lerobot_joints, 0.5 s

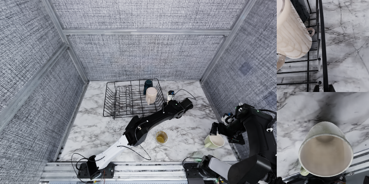R joints -34 70 58 -80 0 -11, 144 -400 148, -1 1 -100, -41 -91 0, 95. L joints -60 153 148 -65 -46 -50, 388 -129 112, 75 15 -64, 5 -98 -17, 11. Camera -61 65 795, 64 0 -77, 0 -100 0
{"right_j1.pos": -34.5, "right_j2.pos": 69.6, "right_j3.pos": 58.3, "right_j4.pos": -79.9, "right_j5.pos": -0.5, "right_j6.pos": -10.5, "right_grip.pos": 99, "left_j1.pos": -59.6, "left_j2.pos": 153.2, "left_j3.pos": 147.9, "left_j4.pos": -64.8, "left_j5.pos": -46.2, "left_j6.pos": -50.1, "left_grip.pos": 12}

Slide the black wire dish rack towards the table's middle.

{"right_j1.pos": -34.5, "right_j2.pos": 69.6, "right_j3.pos": 58.3, "right_j4.pos": -79.9, "right_j5.pos": -0.5, "right_j6.pos": -10.5, "right_grip.pos": 100, "left_j1.pos": -61.6, "left_j2.pos": 154.9, "left_j3.pos": 153.0, "left_j4.pos": -62.4, "left_j5.pos": -42.2, "left_j6.pos": -52.3, "left_grip.pos": 0}
